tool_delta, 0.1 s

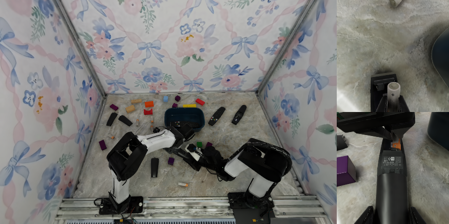R 86 865 347, -72 50 47, 55 0 84, 39. L -16 840 419, -20 88 43, 61 -23 76, 13. Camera 882, -2 80 61, 100 2 0

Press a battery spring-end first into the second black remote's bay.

R500500500500500500461 L475498497502474498487
